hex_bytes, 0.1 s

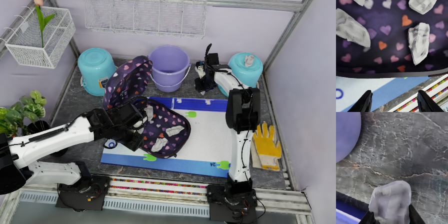R 190 808 662, -19 90 38, 94 5 33, 39. L -114 736 322, 29 94 19, 81 -14 -56, 57. Camera 865, 2 85 53, 100 -2 0

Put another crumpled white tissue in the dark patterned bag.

7CE7637AB8177F37ED9ED7BA7BD7B67F58198135DB
